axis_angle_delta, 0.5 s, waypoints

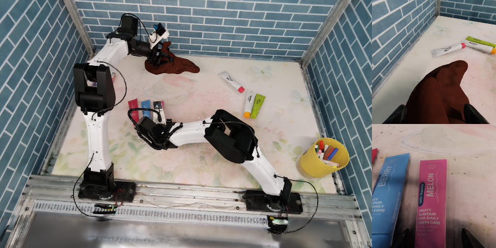R 308 143 14, 79 13 -60, 17 -99 2, 57. L 534 123 194, 29 -85 -43, -94 -34 2, 62. Camera -180 18 830, 51 2 -86, 6 -100 2

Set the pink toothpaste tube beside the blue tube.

right position: 0.4 -0.1 8.0; rotation: -0.49 0.64 0.59 0.6; gripper: 5.8
left position: 0.0 0.0 0.0; gripper: 3.2
